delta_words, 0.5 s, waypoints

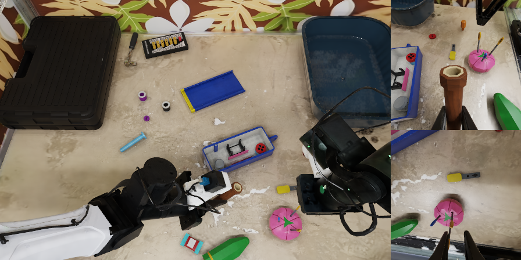R 202 589 153, -11 99 8, 99 11 3, 19. L 29 622 172, 84 50 20, 23 0 -97, 18. Camera 703, -3 88 48, 100 4 0

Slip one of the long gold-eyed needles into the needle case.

R left 4 up 4 tipaway 1 tipleft 1 close 1 L right 0 tipaway 0 close 14
